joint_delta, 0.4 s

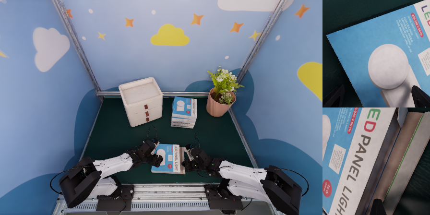R joints 49 63 16 -5 -9 37, 148 -92 29, 28 56 -78, 33 -82 -47, 0. L joints -47 73 26 -8 4 -23, 189 83 41, 34 -47 -82, -50 -83 26, 93. Camera -127 59 897, 65 -1 -76, 0 -100 1

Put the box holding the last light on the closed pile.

R577509458623654437500 L423440445574369389501
